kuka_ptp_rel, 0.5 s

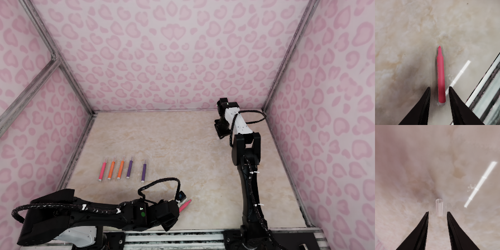R joints 5 147 136 -73 -1 82, 518 -252 37, 10 3 -99, -97 -22 -11, 35. L joints -78 85 35 -11 -14 -23, 106 1 32, 34 -41 -85, -77 -63 -1, 36. Camera -114 -58 881, 64 0 -77, -2 -100 -1

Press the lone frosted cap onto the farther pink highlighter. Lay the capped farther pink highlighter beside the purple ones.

R: PTP_REL {A1 0.00, A2 0.00, A3 0.00, A4 0.13, A5 0.00, A6 0.00}
R: GRIP(35.8)
L: PTP_REL {A1 0.27, A2 -0.10, A3 -0.05, A4 0.08, A5 0.17, A6 0.25}
L: GRIP(36.3)
